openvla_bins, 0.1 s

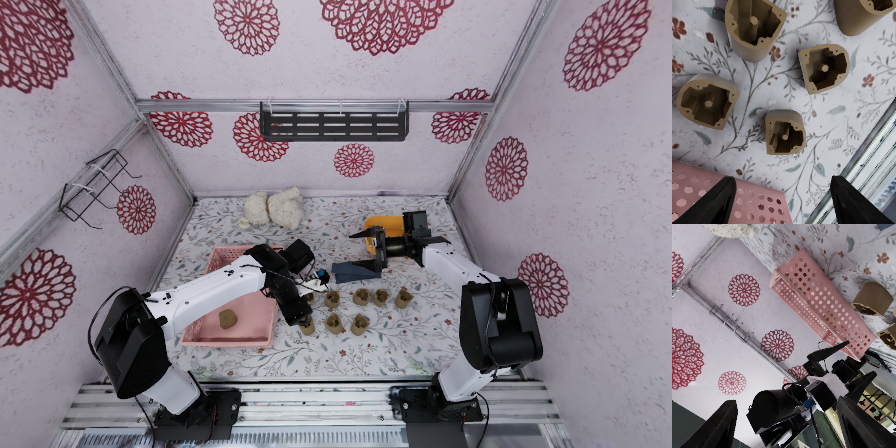R 56 75 725, -96 10 25, 12 99 9, 71. L -104 243 705, 21 69 69, 49 54 -68, 67. Camera 799, 0 -64 -77

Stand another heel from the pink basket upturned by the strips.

128 128 128 128 128 128 209 117 125 125 129 128 129 198
